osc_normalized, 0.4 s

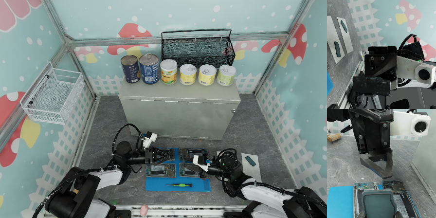R 199 -41 161, 24 96 -15, 96 -22 17, 26. L 219 47 186, 6 -100 -1, -24 -2 97, 77. Camera -91 35 908, 62 3 -78, 2 -100 -3

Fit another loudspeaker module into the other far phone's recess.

[0.002, 0.071, 0.024, 0.054, -0.053, 0.043, 0.53, 0.002, -0.026, 0.006, -0.063, 0.024, -0.013, -0.66]
